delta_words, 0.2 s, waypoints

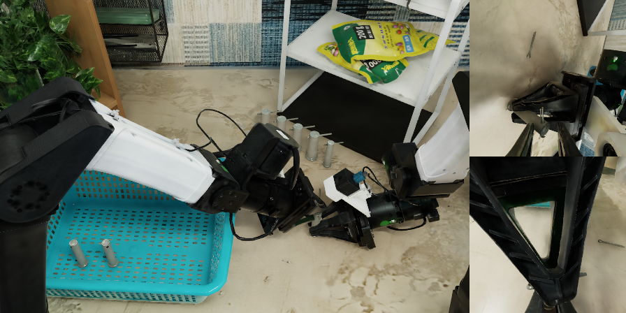R 133 691 491, -94 35 -3, -3 0 100, 13. L 123 642 490, 71 66 27, 65 -75 14, 28. Camera 713, -1 72 69, 100 2 0

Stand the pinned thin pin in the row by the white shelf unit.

R right 1 up 6 near 1 tipaway 0 close 13 L down 1 near 18 tipnear 2 cw 2
